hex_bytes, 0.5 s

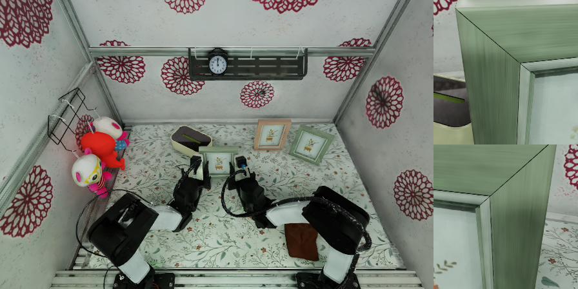R 66 726 505, -24 10 97, 97 -2 24, 26. L -56 724 507, 22 9 97, 97 -3 -22, 26. Camera 886, 0 77 64, 100 1 0

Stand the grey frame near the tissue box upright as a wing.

7FE806802800800800FFF7FE8077FC8047F57FDFFF
